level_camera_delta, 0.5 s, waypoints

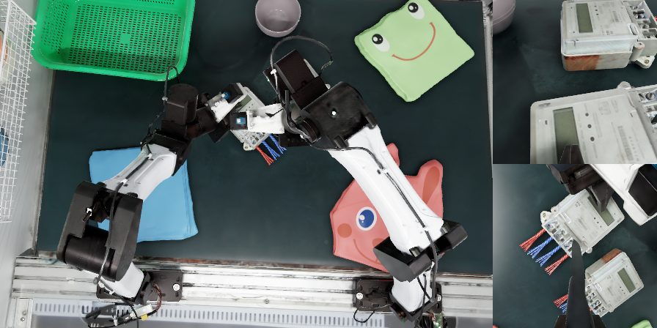R 69 725 187, -20 96 20, -6 -22 97, 18. L -27 877 255, 69 56 46, 54 2 -84, 0. Camera 940, 0 99 13, 100 0 0

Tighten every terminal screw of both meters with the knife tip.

R505501497499501498482 L497509495496499502500
